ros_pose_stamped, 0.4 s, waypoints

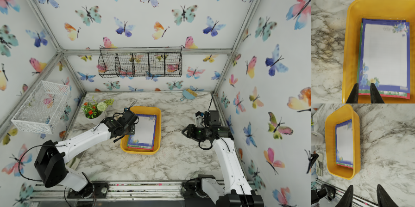R 239 -229 206, 41 50 -76, -6 -82 -57, 40. L 302 98 157, 53 -2 -85, -5 -100 -1, 20. Camera -120 -65 901, 63 0 -77, -1 -100 -1
right_pose: {position: {x: 0.2389, y: -0.2288, z: 0.2063}, orientation: {x: -0.934, y: 0.091, z: -0.191, w: 0.287}}
right_gripper: {position: 0.0396}
left_pose: {position: {x: 0.3016, y: 0.0983, z: 0.1575}, orientation: {x: 0.961, y: -0.024, z: 0.274, w: 0.003}}
left_gripper: {position: 0.0203}

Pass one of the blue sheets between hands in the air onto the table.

right_pose: {position: {x: 0.2398, y: -0.2277, z: 0.2044}, orientation: {x: -0.936, y: 0.090, z: -0.184, w: 0.287}}
right_gripper: {position: 0.0401}
left_pose: {position: {x: 0.3089, y: 0.0754, z: 0.1511}, orientation: {x: 0.977, y: -0.028, z: 0.213, w: 0.000}}
left_gripper: {position: 0.0200}
